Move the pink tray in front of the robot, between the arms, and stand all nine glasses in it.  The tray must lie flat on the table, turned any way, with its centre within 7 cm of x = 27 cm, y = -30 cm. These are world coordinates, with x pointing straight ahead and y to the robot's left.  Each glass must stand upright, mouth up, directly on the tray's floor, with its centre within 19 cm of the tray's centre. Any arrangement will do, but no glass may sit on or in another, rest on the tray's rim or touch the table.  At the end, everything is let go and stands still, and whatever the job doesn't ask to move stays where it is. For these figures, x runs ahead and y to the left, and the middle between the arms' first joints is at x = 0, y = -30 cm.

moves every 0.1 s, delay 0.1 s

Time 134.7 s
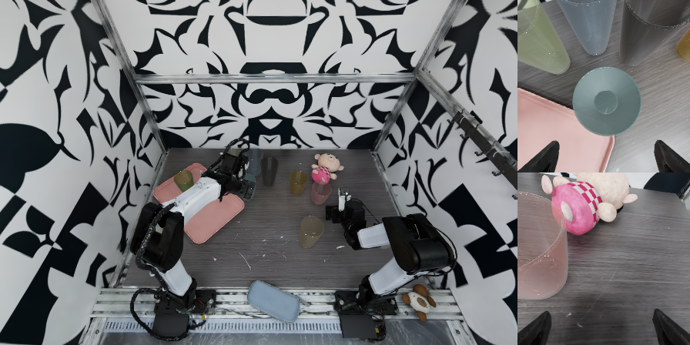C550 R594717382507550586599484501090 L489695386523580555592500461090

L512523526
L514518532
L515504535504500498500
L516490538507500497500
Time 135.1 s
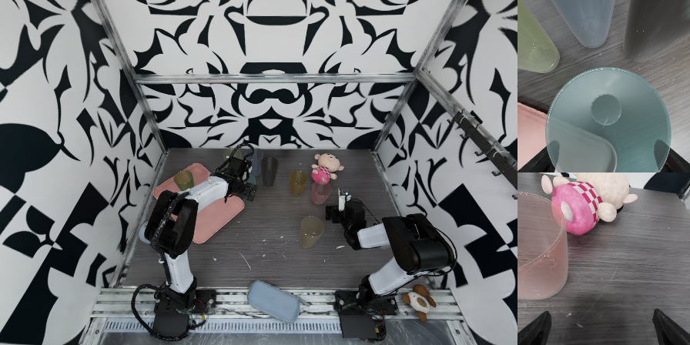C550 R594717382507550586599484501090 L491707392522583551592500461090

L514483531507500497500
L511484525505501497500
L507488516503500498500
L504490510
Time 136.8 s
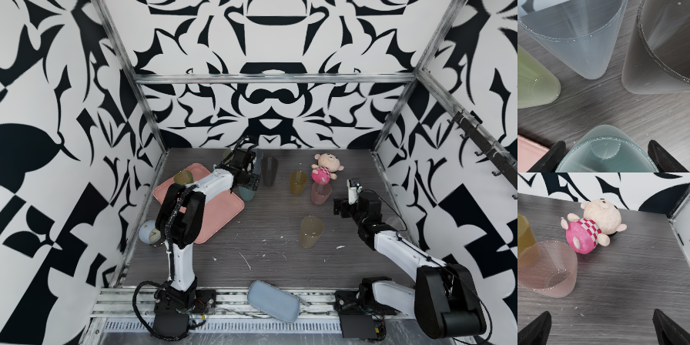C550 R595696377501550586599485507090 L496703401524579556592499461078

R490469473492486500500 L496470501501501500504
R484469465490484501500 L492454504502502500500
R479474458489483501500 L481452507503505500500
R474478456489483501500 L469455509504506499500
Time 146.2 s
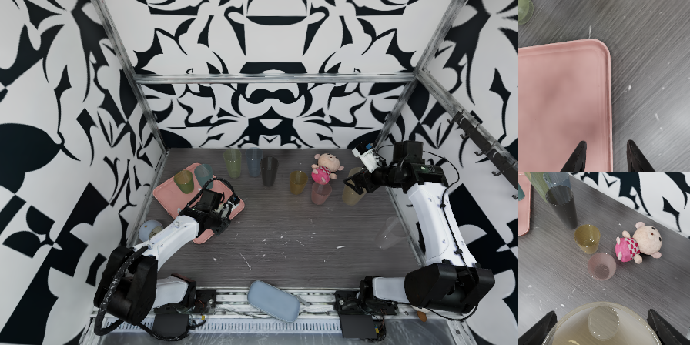C550 R588658375461570560581495558080 L471709356521585548569521431037

R498501497497497504500 L498503508504498502500
R496503495497497504500 L497502507503498502500
R494504495496497504500 L497500506503498502500
R494504495496498504500 L496500505503498502500
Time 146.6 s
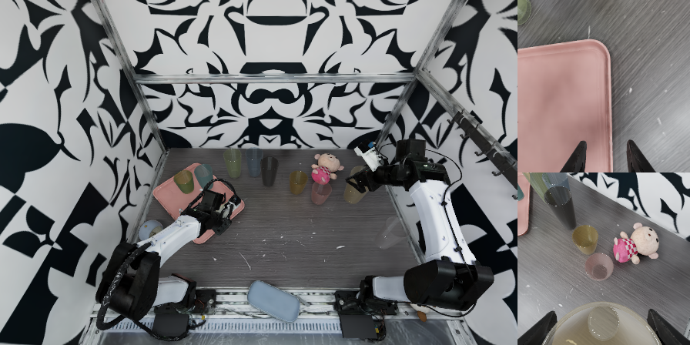C550 R589658375461569560581495559080 L472710357521585548569522431037

R494504495496498504500 L496499505503498502500
R494503495496498504500 L496499505503498502500
R495503495497498504500 L497499504502498502500
R496502497498499503500 L498499503
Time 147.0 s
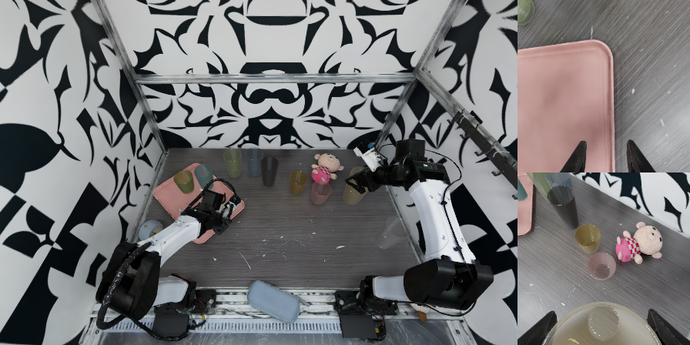C550 R588658375459570558580498560080 L471710358520584550570524432037

R498501498
hold
hold
hold
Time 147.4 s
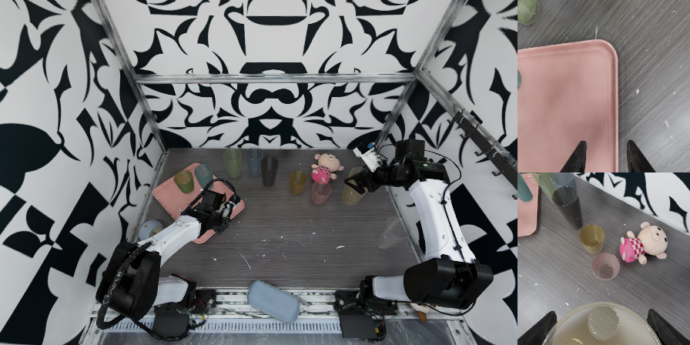C550 R587658374457570557580499560080 L471710358519584551570525433037

hold
L500505500
L500510501
L500518500
L500521500
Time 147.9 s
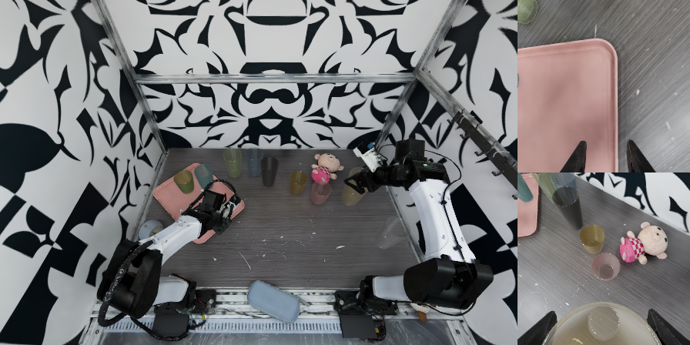C550 R588658374457570557580499560080 L471712358518584551570525433037

L501519501
L501510504
L502507505503501499500
L502506504503501499500
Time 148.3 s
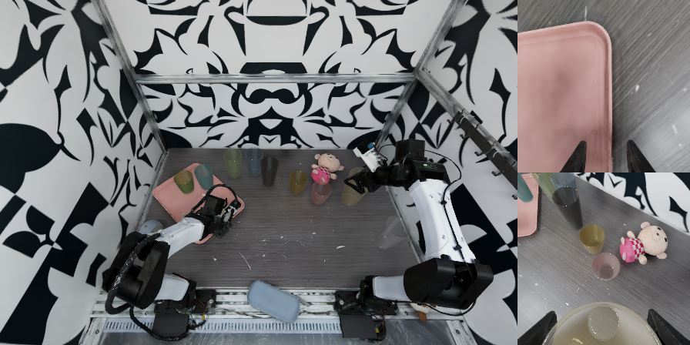C550 R588658374457570557580499560080 L470718357518585550570525433037

L501509502
L501509501
L501506502
L501506502
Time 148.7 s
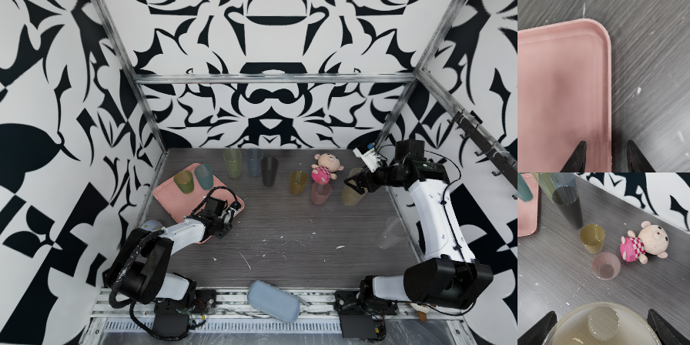C550 R588659374457570557580500560080 L471721358518584550570525433037

L501507501
L500506500
L500503500
hold
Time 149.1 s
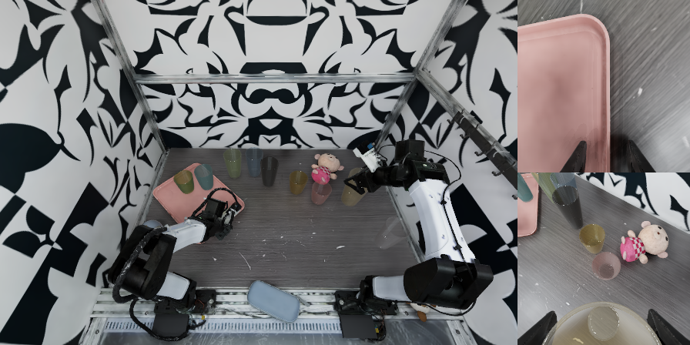C550 R588659374457570557580500560080 L471723358518584551570525433037

hold
hold
hold
hold
R500499500500500500490 L500501499500501500463
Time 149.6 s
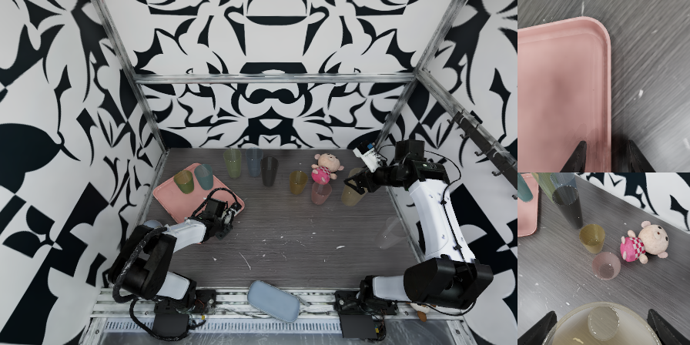C550 R588659374457570557580500560080 L471723358519584551570526433037

L501501499500501500463
L501501499500501500485
hold
hold
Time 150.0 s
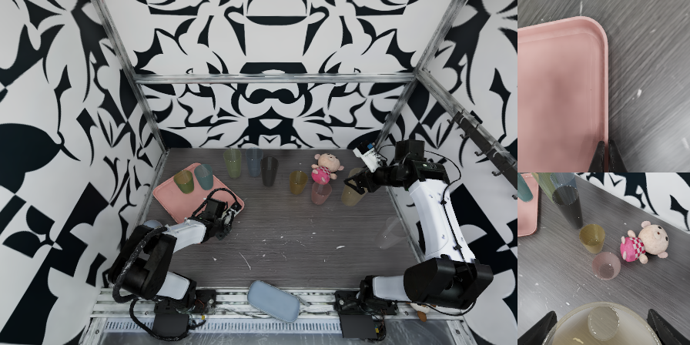C550 R588659374457570557580500560080 L471723358519584551570525433003

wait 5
L502496499499500499498
L504491499498500498498
L511484497496498496498
L517478495495497495498
L531477491495495495498
L540480489496493495498
L531485492498493496498
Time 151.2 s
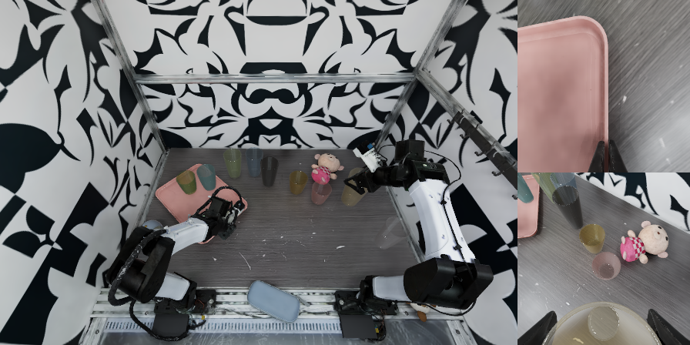C550 R587659374457570557580500560080 L479720355521585548570521432003

L530487495499491496498
L531490496499488498498
L526490499500488498498
L530490498500488498498
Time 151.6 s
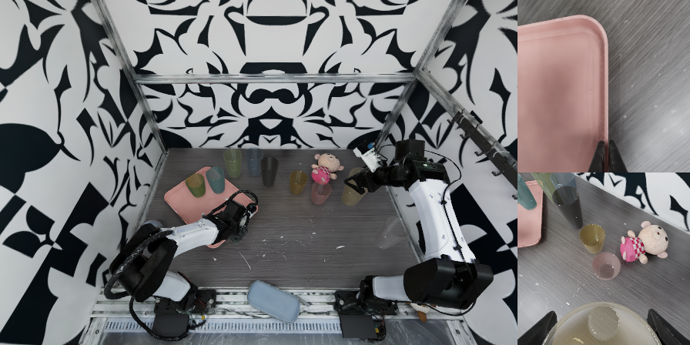C550 R588658374457570557580500560080 L490719351521586547572519433003

L532490498500487498498
L526490500500487498498
L530490499501488498498
L532490498501487498498
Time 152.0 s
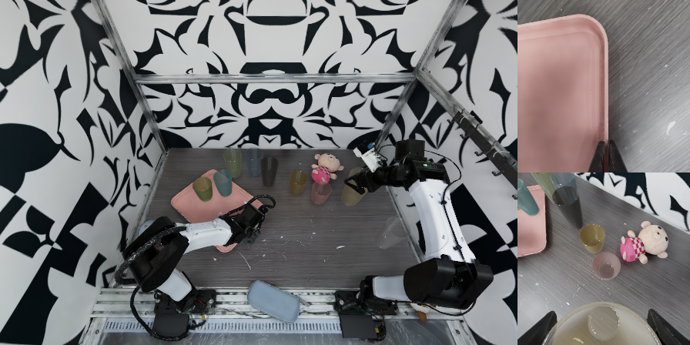C550 R588658374457570557580500560080 L499719349519586547575518437003

L527490500501488499498
L530490498501488499498
L532489498501488499498
L526490499502488499498
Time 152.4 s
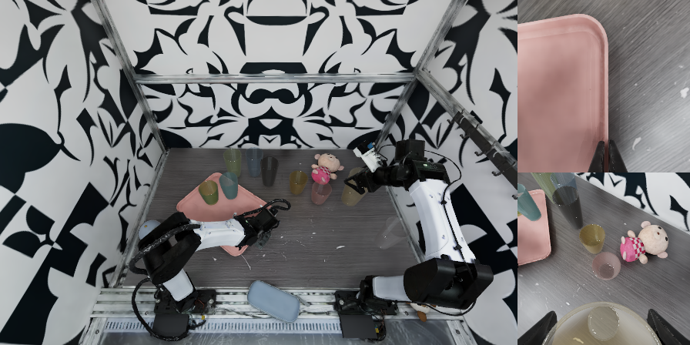C550 R588658374457570557580500560080 L510719347517586548579518441003

L529489498502489499498
L531489498502488499498
L526489500502489500498
L530489499502489500498
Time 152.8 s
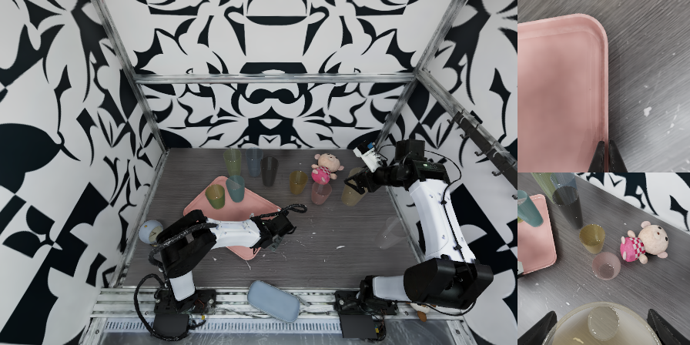C550 R588658374457570557580500560080 L521719344515586549582517445003

L530488498502488500498
L525489500502489500498
L527489498502490500498
L529489497502489501498
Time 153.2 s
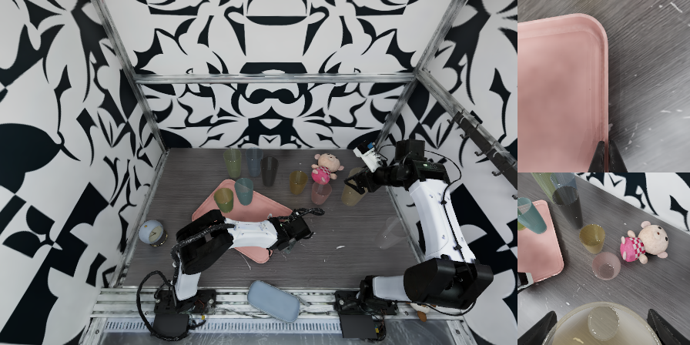C550 R588658374457570557580500560080 L531719343513586549584516449003

L524489499503490501498
L527489497503490501498
L527488496502490501498
L523488499503490501498
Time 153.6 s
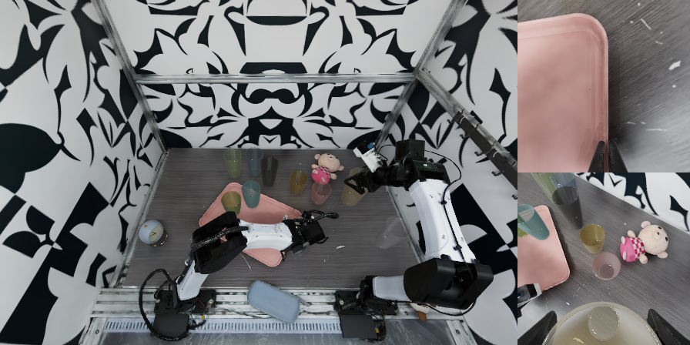C550 R588658374457570557580500560080 L542719341510586549587516454003

L526489497503490501498
L527489496502490502498
L522488499503490501498
R497495499 L522489497503491502498
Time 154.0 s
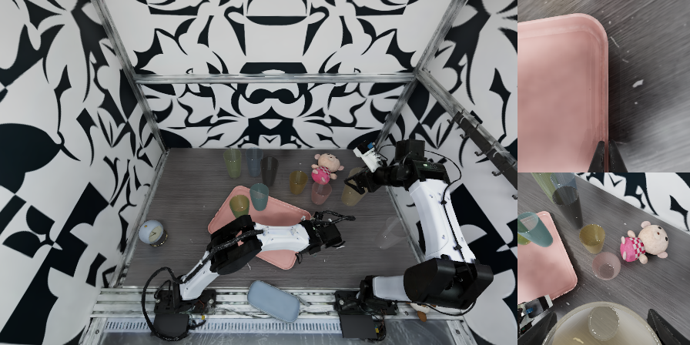C550 R588658374457570557580500560080 L554719340508586550589516458003

R493489498 L521490496503491502498
R479487495 L519495498503491504498
R467489492 L511502498504492506498
R467495491 L501501499504493506498
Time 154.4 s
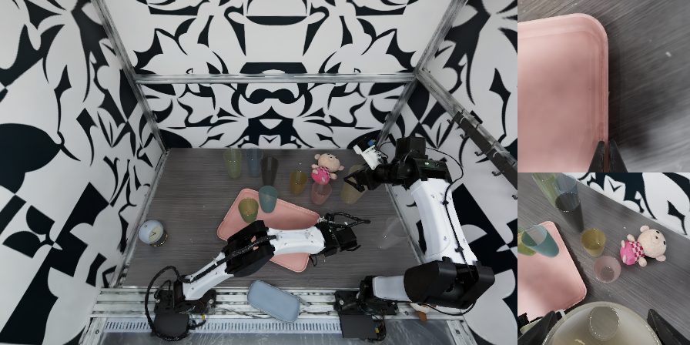C550 R582655374456570557579500561080 L563721338505586551590518461003

R468497490 L495499500504494505498
R468497490502504499490 L493496501503494504498
R463499490502504499490 L493495501503495504498
R475502494502504499490 L493495501503495504498
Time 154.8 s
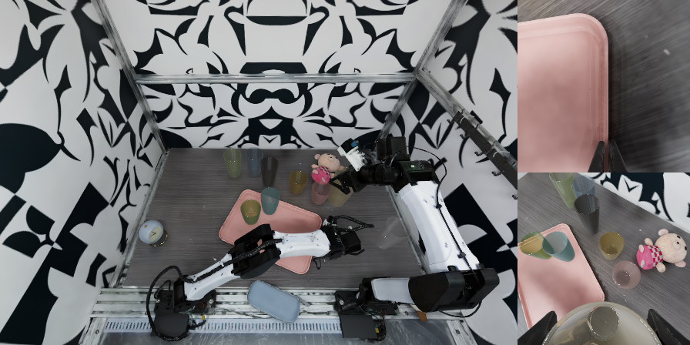C550 R569654369454571554577502564080 L564723338503586552590520462003

R477504498502505500490 L492495501503495504498
R475506499503506500490 L492495501503496504498
R465505496503504499490 L492495501503496504498
R473501497504503500490 L491495500503496504498
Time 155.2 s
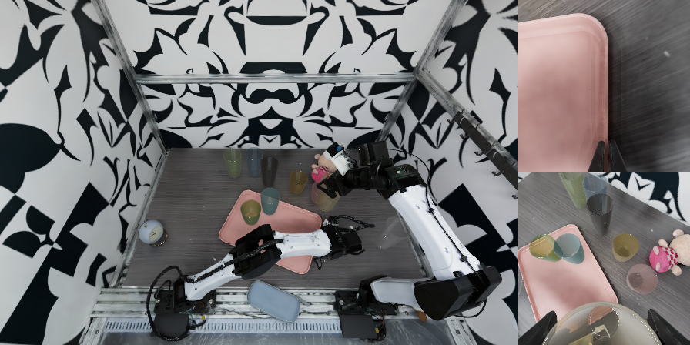C550 R558657366454572552577502564080 L564723338502586552591520463003

R476500500505505500490 L491495500503496504498
R474503501505506500490 L491495500503496504498
R464506498504505500490 L492495502503497503498
R473504500504504501490 L492495504503498503498
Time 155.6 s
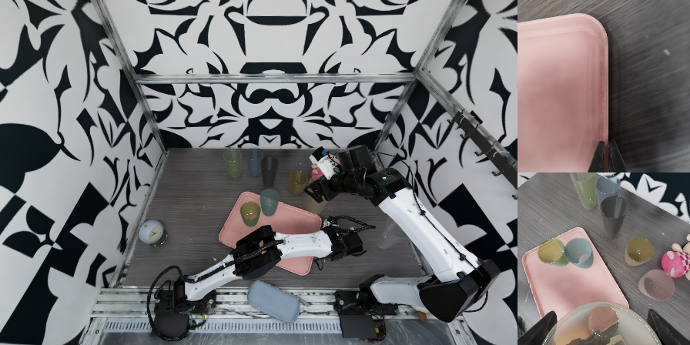C550 R548658363454572553576501564080 L564723337501585552592520466003

R474506504504506501490 L493495505503499503521
R471508504503506500490 L494495505503500503521
R461509501503504500490 L497496503501501501515
R470507502503503500490 L502499500
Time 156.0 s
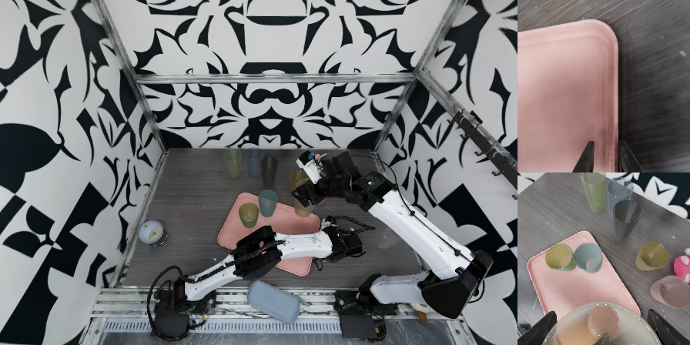C550 R538660360455572552577501564080 L561722338496583556591526468023

R472502503505505501490 L504500499498501498500
R469498503506506502490 L504500498498501498500
R464498502506505503490 L504500497498501498500
R464497502505504503490 L504495495
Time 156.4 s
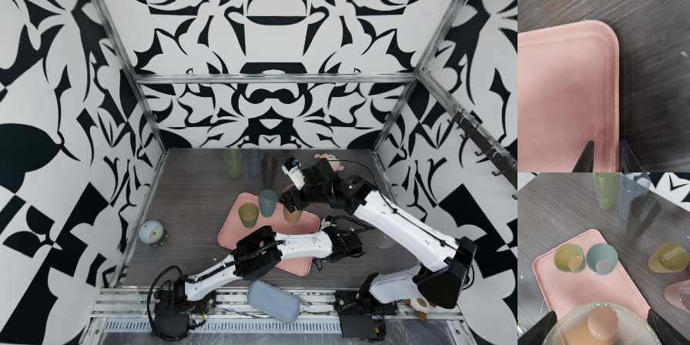C550 R527664357456574551576501565080 L561722338496583556591526468023

R471494505506505503490 L504489493
R482490507506505503490 L503478491
R489489508506504504490 L504470489
R496489508506504503490 L503466487
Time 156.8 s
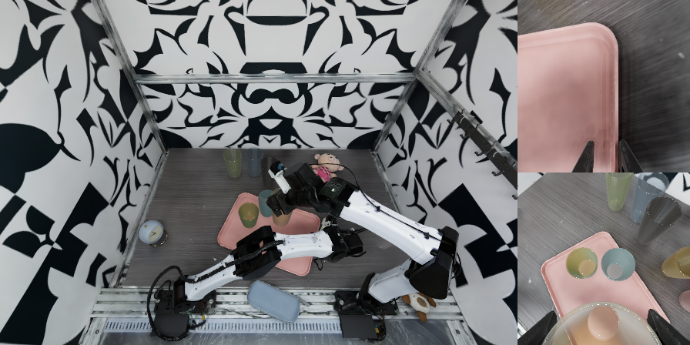C550 R521665357456574552577501564080 L561720338496583556591526468023

R497490508506503503490 L502467488
R497491508506503502490 L499470490
R496491507506502502490 L499474493
R497492505505502502490 L499477494
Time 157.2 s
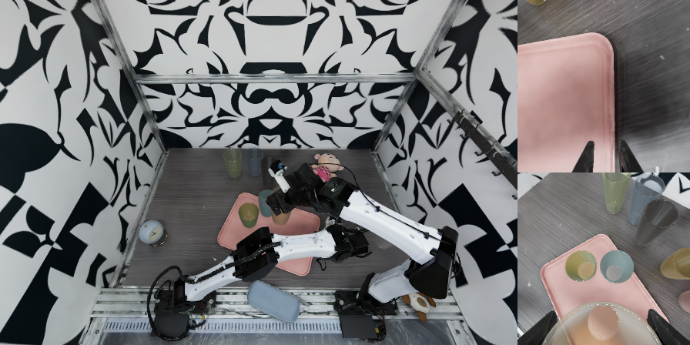C550 R521665358457572554578501562080 L562714336497583555590526466023

R497494503503501502490 L499478494498499498500
R498497502 L500481494498499498500
R500498500 L500482494498499497500
L500483493498499497500
